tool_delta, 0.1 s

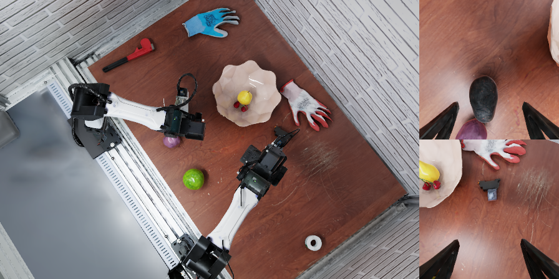R 190 1296 143, 28 88 38, 82 -1 -58, 89. L -95 1363 308, 10 91 41, 99 -5 -14, 90. Camera 1443, 0 99 16, 100 0 0

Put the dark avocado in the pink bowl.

R489512493500501502501 L498488498507500500500
